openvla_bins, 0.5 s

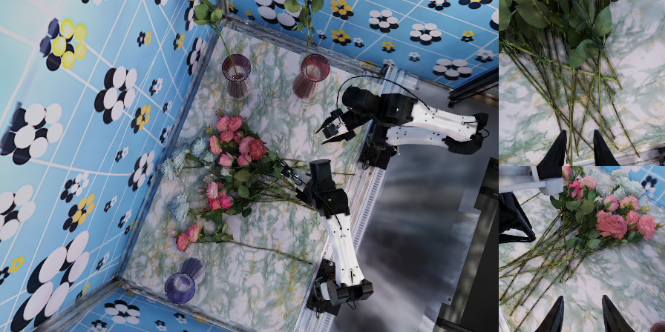R 238 -96 984, -66 41 63, -49 -87 5, 35. L 181 62 1040, -21 -12 97, 55 -83 2, 25. Camera 1210, 0 -6 -100

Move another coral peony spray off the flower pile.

128 128 128 128 128 128 98 150 107 142 127 130 124 67
